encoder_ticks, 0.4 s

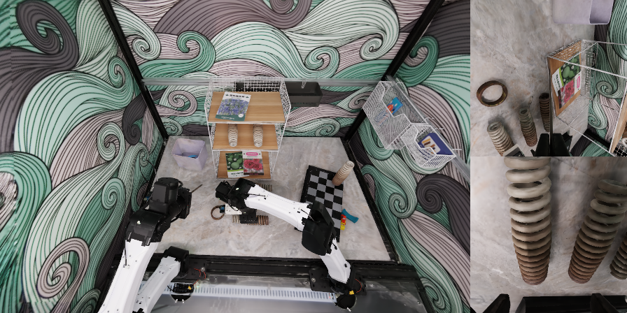R joints 63 126 113 -84 16 -29, 219 33 108, 20 -22 -95, 98 8 19, 65. L joints -9 41 56 -60 -1 -91, 210 275 246, 70 -9 -71, 70 -9 70, 3. Camera -101 60 897, 61 7 -79, 8 -100 -2
2767,3485,3336,1091,2228,1722,65,1949,2519,2688,1360,2037,1012,3

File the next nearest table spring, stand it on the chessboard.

2788,3519,3348,1093,2201,1759,66,1949,2519,2688,1360,2037,1012,0
